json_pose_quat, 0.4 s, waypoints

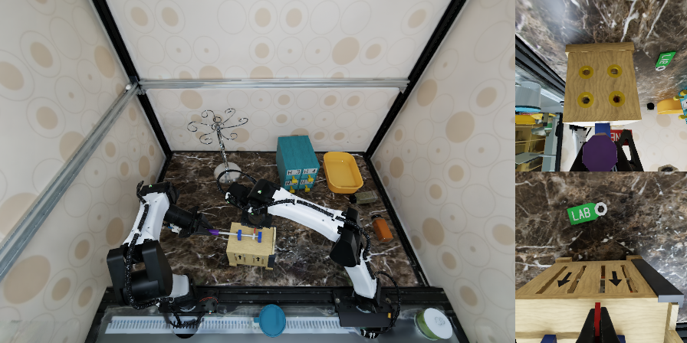R 222 71 164, 19 3 -98, -14 -99 -6, 4. L 189 238 173, -4 -68 -73, 99 -10 3, 18. Camera -137 68 883, 65 0 -76, 0 -100 1
{"right": {"position": [0.222, 0.071, 0.164], "rotation": [0.022, -0.992, 0.075, -0.096], "gripper": 0.004}, "left": {"position": [0.189, 0.238, 0.173], "rotation": [0.258, 0.692, 0.621, -0.263], "gripper": 0.018}}

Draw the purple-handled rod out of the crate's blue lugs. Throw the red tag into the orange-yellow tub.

{"right": {"position": [0.223, 0.071, 0.161], "rotation": [0.018, -0.992, 0.076, -0.098], "gripper": 0.000}, "left": {"position": [0.194, 0.274, 0.175], "rotation": [0.246, 0.711, 0.612, -0.244], "gripper": 0.000}}
